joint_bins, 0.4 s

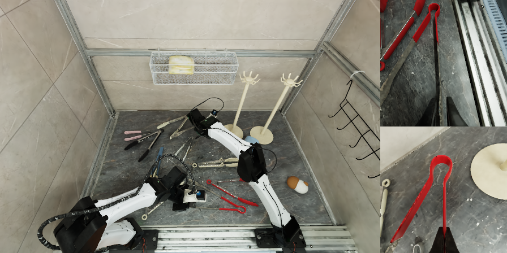R joints 37 147 137 -55 33 64, 523 -28 89, 62 -23 -75, -52 -84 -17, 3. L joints -46 70 32 -25 30 44, 122 56 72, -9 -64 -76, -99 13 0, 14. Camera -115 85 886, 64 -2 -77, -1 -100 1

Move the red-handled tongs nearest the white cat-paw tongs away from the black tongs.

128 128 128 128 128 128 0 128 128 128 128 128 128 38
